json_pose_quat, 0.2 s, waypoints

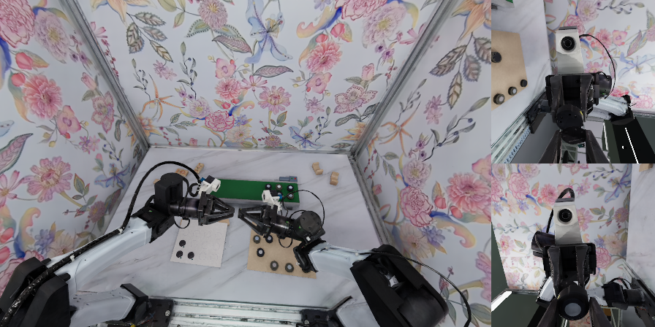R 242 -11 239, 19 97 14, -4 15 -99, 28. L 241 33 251, 2 -99 -16, 0 -16 99, 24. Camera -44 -36 809, 65 4 -76, 6 -100 -1
{"right": {"position": [0.242, -0.011, 0.239], "rotation": [0.753, -0.651, 0.086, -0.046], "gripper": 0.028}, "left": {"position": [0.241, 0.033, 0.251], "rotation": [0.647, 0.762, 0.005, 0.008], "gripper": 0.024}}

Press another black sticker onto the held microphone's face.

{"right": {"rotation": [0.753, -0.651, 0.086, -0.047], "gripper": 0.022}, "left": {"position": [0.244, 0.032, 0.247], "rotation": [0.646, 0.763, 0.013, 0.010], "gripper": 0.020}}
